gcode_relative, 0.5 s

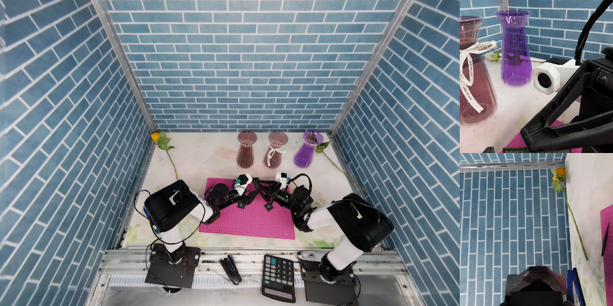R 283 -20 158, 47 88 -2, -3 -1 -100, 35. L 281 -7 156, 57 -82 -4, -82 -57 1, 57. Camera -149 59 887, 63 7 -77, 10 -99 0

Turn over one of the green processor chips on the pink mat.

T1 G91 G1 X-0.1 Y-0.5 Z-0.5 A0.0 B0.0 C0.0 S0.0
T2 G91 G1 X0.2 Y-0.3 Z-1.1 A-0.1 B0.1 C0.0 S0.0
